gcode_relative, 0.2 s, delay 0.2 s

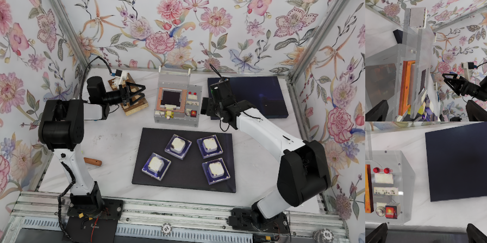R 392 -132 168, 68 8 -73, 0 -99 -12, 93. L 450 185 165, 41 -91 -7, -33 -22 92, 94. Camera -149 -29 865, 55 4 -83, 7 -100 1

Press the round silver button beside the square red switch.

M2
